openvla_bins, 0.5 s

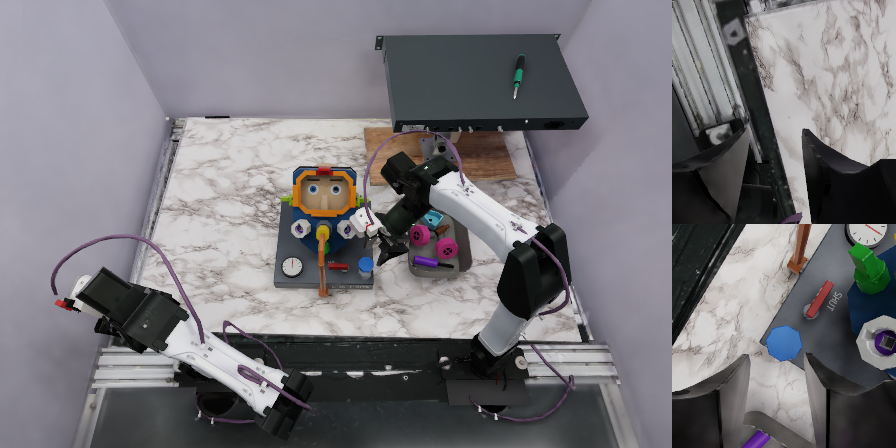R 85 64 876, -63 67 39, -53 -74 42, 44. L -380 183 788, -57 11 81, 26 -92 31, 44. Camera 956, 1 -49 -87

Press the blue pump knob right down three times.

169 119 101 128 154 176 129 128 128 128 128 128 128 124
